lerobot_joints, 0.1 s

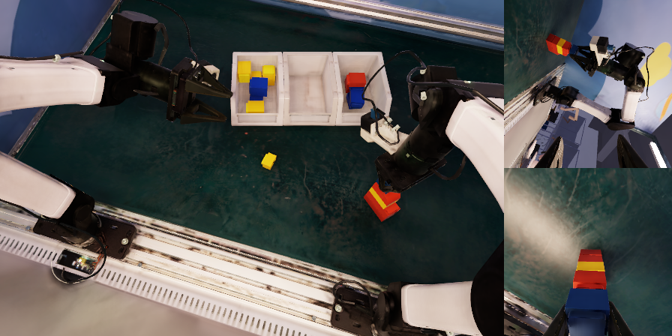R joints 11 85 60 -64 -2 -35, 237 -256 105, -2 3 -100, 72 -70 -3, 31. L joints -12 84 39 9 78 -80, 251 81 199, -4 -99 -14, 40 -14 90, 49. Camera -87 -78 699, 42 13 -90, 28 -96 -1
{"right_j1.pos": 10.7, "right_j2.pos": 84.8, "right_j3.pos": 60.1, "right_j4.pos": -64.3, "right_j5.pos": -1.5, "right_j6.pos": -35.4, "right_grip.pos": 32, "left_j1.pos": -11.7, "left_j2.pos": 83.5, "left_j3.pos": 39.0, "left_j4.pos": 9.5, "left_j5.pos": 78.1, "left_j6.pos": -79.5, "left_grip.pos": 51}

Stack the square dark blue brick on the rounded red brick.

{"right_j1.pos": 10.4, "right_j2.pos": 86.0, "right_j3.pos": 60.2, "right_j4.pos": -64.2, "right_j5.pos": -1.4, "right_j6.pos": -35.1, "right_grip.pos": 0, "left_j1.pos": -11.7, "left_j2.pos": 83.5, "left_j3.pos": 39.0, "left_j4.pos": 9.5, "left_j5.pos": 78.1, "left_j6.pos": -79.5, "left_grip.pos": 52}
